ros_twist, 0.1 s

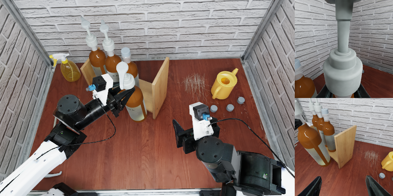R 199 -130 348, 89 32 -33, 33 -94 -1, 70. L 304 49 379, 58 -81 8, -81 -59 -2, 29. Camera -49 -22 892, 52 2 -86, -2 -100 -3

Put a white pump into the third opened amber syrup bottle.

right_twist: {linear: {x: 0.003, y: -0.002, z: -0.008}, angular: {x: -0.02, y: 0.03, z: 0.02}}
right_gripper: {position: 0.071}
left_twist: {linear: {x: 0.066, y: -0.031, z: 0.083}, angular: {x: -0.25, y: 0.08, z: 0.64}}
left_gripper: {position: 0.000}
